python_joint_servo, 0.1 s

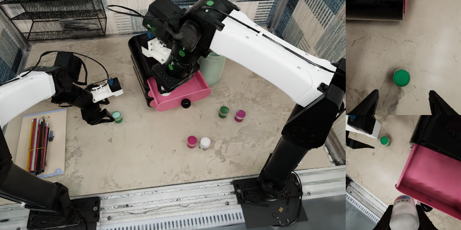R joints 48 98 107 -79 -4 12, 245 -24 241, 16 29 -94, 60 -79 -14, 33. L joints -11 89 58 -44 26 61, 293 171 80, 11 -48 -87, -97 -25 2, 70. Camera -123 0 714, 51 -6 -86, -12 -99 0
right.servo_j([0.829, 1.709, 1.862, -1.382, -0.071, 0.207])
right.gripper.move(0.033)
left.servo_j([-0.196, 1.559, 1.013, -0.774, 0.452, 1.066])
left.gripper.move(0.070)

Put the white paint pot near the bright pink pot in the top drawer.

right.servo_j([0.714, 1.774, 1.974, -1.520, 0.055, 0.365])
right.gripper.move(0.000)
